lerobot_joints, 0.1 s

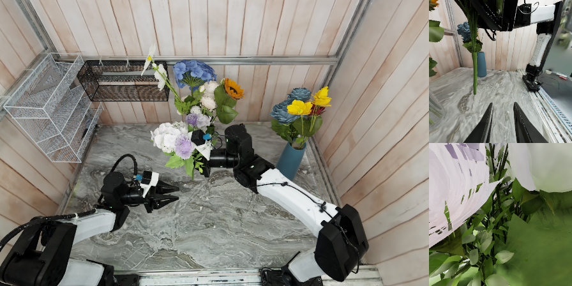R joints 36 85 68 6 -45 -13, 286 45 344, 15 98 -13, 99 -14 8, 14. L joints -15 82 24 56 74 -2, 235 76 209, 3 -100 -1, -100 -3 7, 31. Camera -117 -42 901, 63 -2 -77, -3 -100 0
{"right_j1.pos": 36.4, "right_j2.pos": 85.0, "right_j3.pos": 68.4, "right_j4.pos": 5.7, "right_j5.pos": -44.8, "right_j6.pos": -12.9, "right_grip.pos": 15, "left_j1.pos": -14.5, "left_j2.pos": 81.7, "left_j3.pos": 23.8, "left_j4.pos": 56.0, "left_j5.pos": 73.6, "left_j6.pos": -1.9, "left_grip.pos": 33}

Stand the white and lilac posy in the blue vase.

{"right_j1.pos": 36.7, "right_j2.pos": 85.3, "right_j3.pos": 67.8, "right_j4.pos": 1.3, "right_j5.pos": -46.6, "right_j6.pos": -11.8, "right_grip.pos": 0, "left_j1.pos": -10.5, "left_j2.pos": 77.6, "left_j3.pos": 27.3, "left_j4.pos": 36.9, "left_j5.pos": 72.8, "left_j6.pos": 11.0, "left_grip.pos": 32}
